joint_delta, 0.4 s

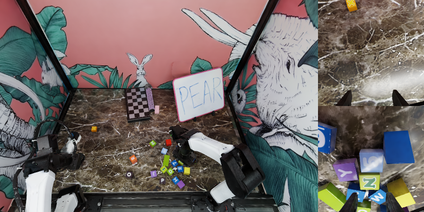R joints 33 87 48 -52 0 72, 196 -177 45, -1 1 -100, -64 -77 0, 38. L joints 20 40 40 -64 14 28, 170 321 148, 47 -10 -88, -21 -98 -1, 54. Camera -136 -36 910, 63 -2 -78, -1 -100 2

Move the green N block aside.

R500530480548500492500 L500500500500500500501
